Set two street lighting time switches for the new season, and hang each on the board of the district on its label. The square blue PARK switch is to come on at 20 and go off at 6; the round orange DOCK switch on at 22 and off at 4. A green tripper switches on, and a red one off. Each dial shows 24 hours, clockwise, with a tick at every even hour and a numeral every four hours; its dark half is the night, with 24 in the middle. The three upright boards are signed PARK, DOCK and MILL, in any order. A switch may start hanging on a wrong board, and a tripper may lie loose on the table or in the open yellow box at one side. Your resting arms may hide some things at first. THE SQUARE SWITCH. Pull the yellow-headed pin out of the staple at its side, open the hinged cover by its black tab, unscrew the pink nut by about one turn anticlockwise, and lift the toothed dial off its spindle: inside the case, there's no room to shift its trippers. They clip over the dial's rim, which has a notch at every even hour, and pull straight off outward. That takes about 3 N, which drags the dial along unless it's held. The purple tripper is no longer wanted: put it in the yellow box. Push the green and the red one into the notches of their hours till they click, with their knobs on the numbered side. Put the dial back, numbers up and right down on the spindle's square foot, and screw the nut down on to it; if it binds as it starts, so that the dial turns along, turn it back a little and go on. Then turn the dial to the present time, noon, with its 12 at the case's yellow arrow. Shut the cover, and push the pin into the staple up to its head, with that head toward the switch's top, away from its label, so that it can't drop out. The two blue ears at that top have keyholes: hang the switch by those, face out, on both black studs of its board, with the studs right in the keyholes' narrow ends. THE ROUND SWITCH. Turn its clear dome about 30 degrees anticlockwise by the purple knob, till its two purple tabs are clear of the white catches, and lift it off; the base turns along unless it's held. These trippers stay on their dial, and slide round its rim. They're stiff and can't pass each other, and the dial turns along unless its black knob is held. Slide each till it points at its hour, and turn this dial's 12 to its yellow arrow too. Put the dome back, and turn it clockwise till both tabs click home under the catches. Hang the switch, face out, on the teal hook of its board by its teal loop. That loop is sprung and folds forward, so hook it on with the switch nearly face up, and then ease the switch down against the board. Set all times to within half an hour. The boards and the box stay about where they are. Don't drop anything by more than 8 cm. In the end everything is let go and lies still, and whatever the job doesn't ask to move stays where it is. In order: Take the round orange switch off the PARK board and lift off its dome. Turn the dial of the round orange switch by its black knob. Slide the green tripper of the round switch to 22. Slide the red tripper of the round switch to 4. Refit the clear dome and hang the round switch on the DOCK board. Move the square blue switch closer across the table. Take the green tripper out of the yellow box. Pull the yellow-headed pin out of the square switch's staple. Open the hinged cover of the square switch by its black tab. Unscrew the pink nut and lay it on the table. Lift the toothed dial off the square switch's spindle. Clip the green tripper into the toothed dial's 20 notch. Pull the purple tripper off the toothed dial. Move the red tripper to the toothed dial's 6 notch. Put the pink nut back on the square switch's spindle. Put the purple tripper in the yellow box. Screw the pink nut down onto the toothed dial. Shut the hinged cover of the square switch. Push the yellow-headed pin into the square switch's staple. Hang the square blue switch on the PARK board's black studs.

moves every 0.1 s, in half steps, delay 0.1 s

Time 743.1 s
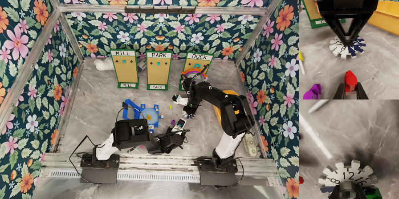C559 R559737367501600499551500586021 L547736348554532578582501443016

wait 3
L505504507
L509506511
L510506515
L516508515
L515514519
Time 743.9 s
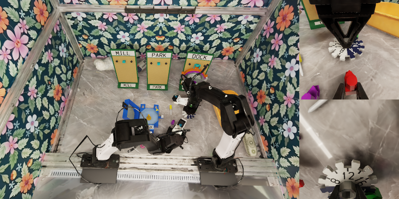C559 R559737367501600499551500586021 L548735348555531578582500442016

L512518522
L508520518
L506516514
L505514510
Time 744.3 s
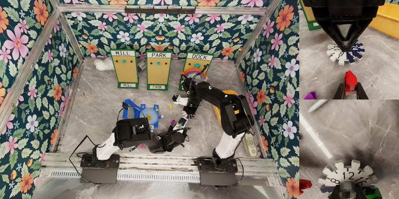C559 R559737367501600499551500586021 L550735350555531578582499443016

L503514508
L503514508
L502514510
L502512507
